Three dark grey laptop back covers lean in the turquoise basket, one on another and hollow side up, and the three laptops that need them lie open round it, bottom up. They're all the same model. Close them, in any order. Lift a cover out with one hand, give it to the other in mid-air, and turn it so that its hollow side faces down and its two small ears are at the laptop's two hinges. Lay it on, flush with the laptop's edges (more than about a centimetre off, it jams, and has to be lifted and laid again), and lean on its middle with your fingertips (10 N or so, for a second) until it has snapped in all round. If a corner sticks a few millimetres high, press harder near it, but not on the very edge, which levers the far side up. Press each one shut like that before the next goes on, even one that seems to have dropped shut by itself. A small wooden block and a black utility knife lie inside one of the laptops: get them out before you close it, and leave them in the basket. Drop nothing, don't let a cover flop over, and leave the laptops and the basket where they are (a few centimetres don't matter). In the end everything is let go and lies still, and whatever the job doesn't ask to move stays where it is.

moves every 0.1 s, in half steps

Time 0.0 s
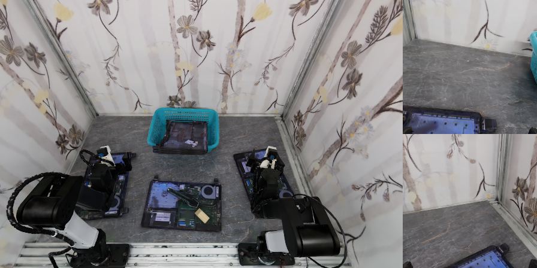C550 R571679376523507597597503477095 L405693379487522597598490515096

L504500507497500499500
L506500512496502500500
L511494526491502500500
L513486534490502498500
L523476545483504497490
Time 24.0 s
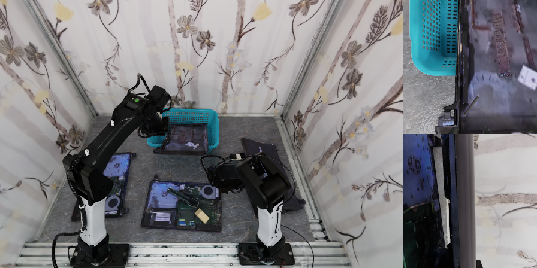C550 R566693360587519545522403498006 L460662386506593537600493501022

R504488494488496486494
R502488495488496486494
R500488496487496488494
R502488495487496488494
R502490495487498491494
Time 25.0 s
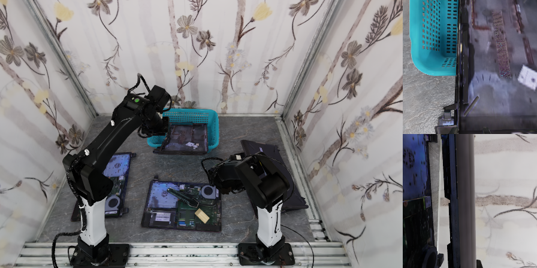C550 R567692359588516545515401504006 L460662386506593537600493501022

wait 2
R497506499504498503494
R498514496503496501494
R497522495504494500494
R497528495506490499494
R496528497506492499494
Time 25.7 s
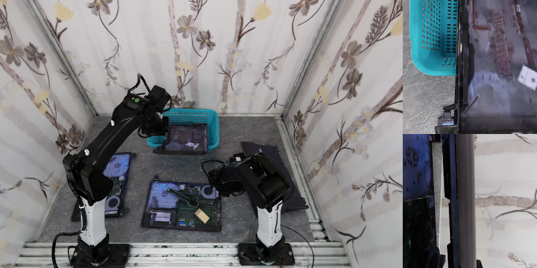C550 R568694358587514547514401505006 L460662386506593537600493501022

R494530501507494501494
R490530503506496504514
R494532501
R498528496501498502514
R500522496
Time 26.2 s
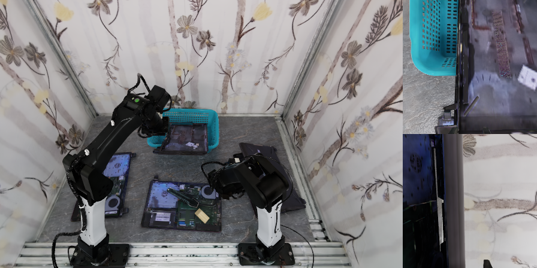C550 R567696359586513550514401502021 L460662386506593537600493501022

R500520496496500506506
R500520496496500509505
R497532495493500517508
R495544494492500524506
R490560494490502530509
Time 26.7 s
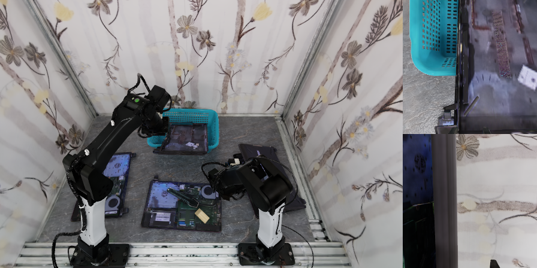C550 R567697359585516551516401504033 L460662386506593537600493501022

R487572493489502532506
R479568490490502530506
R473560487492502524500
R463552485493502522511
R458546483494502523510
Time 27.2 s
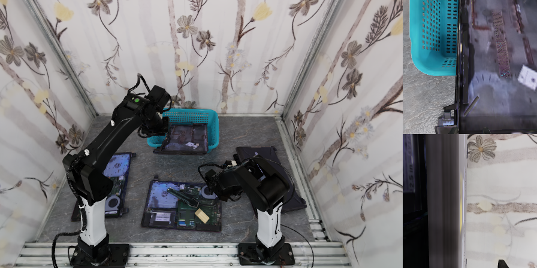C550 R562702359582525551524403508046 L460662386506593537600493501022

R459540481493504526514
R464538478490506530509
R466536477489508526505
R465534475489508523500
R469514475491508518500
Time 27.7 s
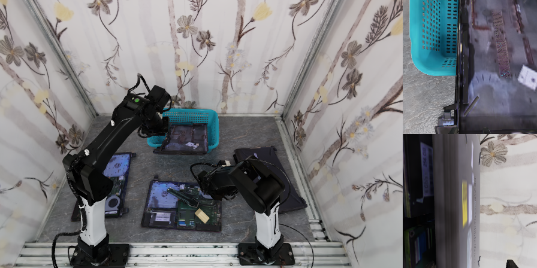C550 R554702358579533552534406509058 L460662386506593537600493501022

R480500474491508513500
R492494475490508512500
R498492474490510512500
R498498479493508513500
R497508481495508512500
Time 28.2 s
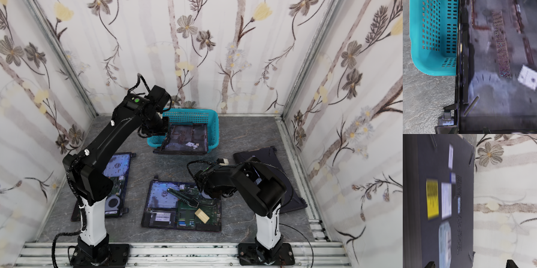C550 R553697356579534552534406510058 L460662386506593537600493501022

R498518483493508513500
R499522485493508513500
R497524486495508512500
R497524486496508513500
R496522488495506512500
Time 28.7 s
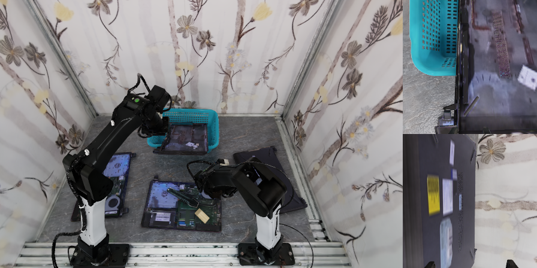C550 R553698355579536550536407510058 L460662386506593537600493501022

R497518490496504509500
R497512495498502505500
R499508498
R500504500
hold
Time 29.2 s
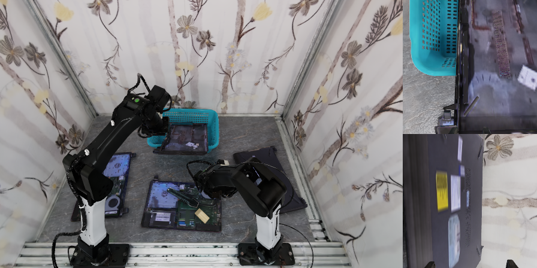C550 R552700354578539548539409511058 L460662386506593537600493501022

hold
hold
R507502496498502501500
R512502496496504504500
R518504495492508511495
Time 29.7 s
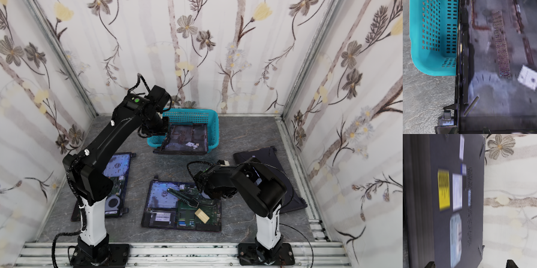C550 R552700354578541547541409511057 L460662386506593537600493501022

R524504495490510516495
R532506497486514525490
R535512498481514534493
R530518505478514540490
R524524512478512545493
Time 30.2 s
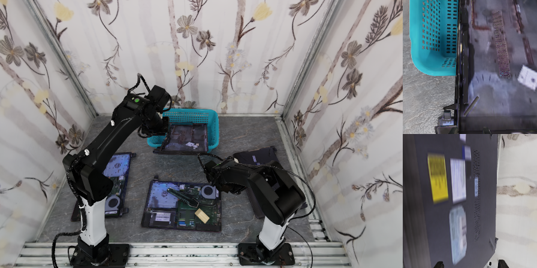C550 R559701353574558535558419511042 L460662386506593537600493501022

R520530521476508546489
R518532527475506548492
R517528529476504550489
R515522535480502553493
R515512542485500555489
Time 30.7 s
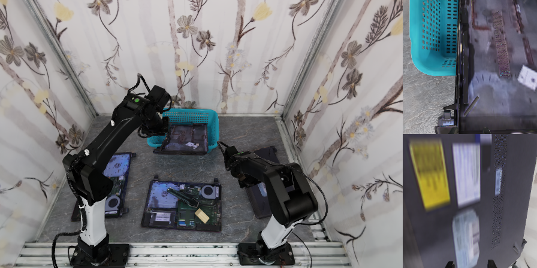C550 R567707355557581516579441514025 L460662386506593537600493501022

R516504546489500557492
R519500546491498558489
R519496546493496557493
R521498541493494557492
R523504536491494558495
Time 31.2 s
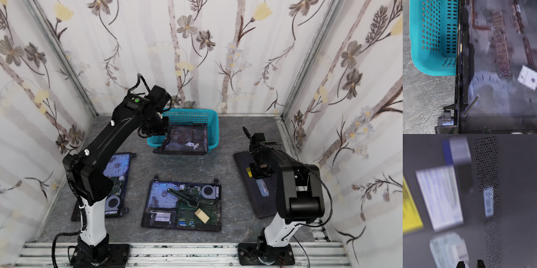C550 R575707361528596507595471509009 L460662386506593537600493501022

R520514526490492555495
R516516519491492549500
R503520514495490538496
R496522513499490530500
R491526513501490520500 L498504501
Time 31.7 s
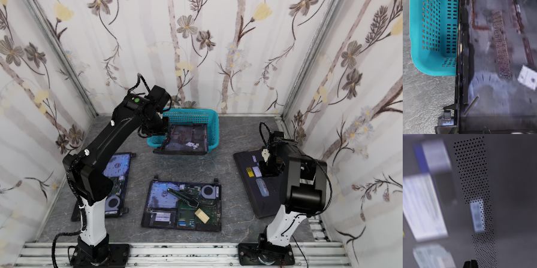C550 R580711362506600501599494509000 L460662386506593537600493501022

R492528515505492513500 L497510504
R495528516505494509500 L495522507499500503500
R497530513504494507500 L494528510
R498530514503496505500 L488540515500500504500
R499528512503496505500 L483550520501498506500
